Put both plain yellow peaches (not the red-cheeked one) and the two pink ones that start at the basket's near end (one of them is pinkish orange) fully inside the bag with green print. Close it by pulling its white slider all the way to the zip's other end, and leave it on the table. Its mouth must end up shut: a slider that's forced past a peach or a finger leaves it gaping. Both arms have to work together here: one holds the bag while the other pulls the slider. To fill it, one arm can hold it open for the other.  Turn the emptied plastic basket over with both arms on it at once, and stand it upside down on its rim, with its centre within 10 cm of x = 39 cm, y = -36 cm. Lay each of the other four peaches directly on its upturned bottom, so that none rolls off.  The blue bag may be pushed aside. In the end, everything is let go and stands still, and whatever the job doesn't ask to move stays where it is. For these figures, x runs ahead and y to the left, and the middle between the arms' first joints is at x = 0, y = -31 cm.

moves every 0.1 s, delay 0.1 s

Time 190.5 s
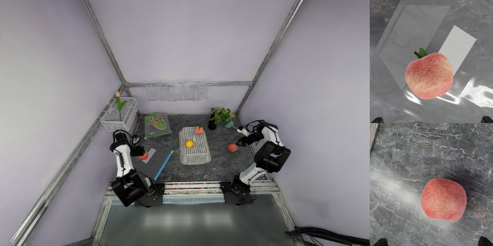C551 R609689353459591511582531549081 L410687332503595530600496502080

hold
hold
hold
hold
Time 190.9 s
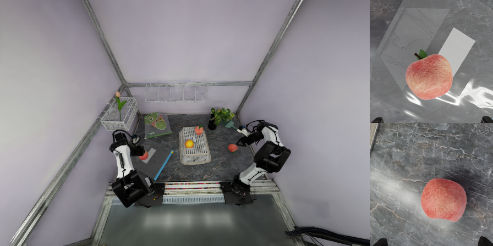C551 R609689353460591511582531549081 L410687332503595531600497502080

R499513501500500500510 L500514501499500500510
R497527502500500500510 L499527503499500500510
R495538503500501500505 L499537505499500500506
R495542507 L498539510
R496539511 L496537513
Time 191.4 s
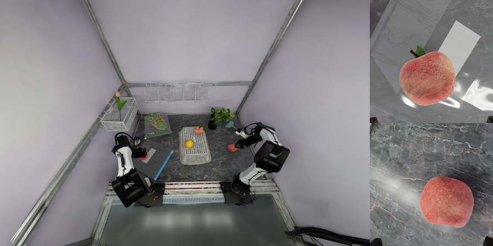C551 R607698351459591509582532548090 L411697331504596529600495502090

R498536513503501499500 L495532513
R498532512 L496526513502500502500
R499525510 L496516511502499502500
R498522508 L497514510
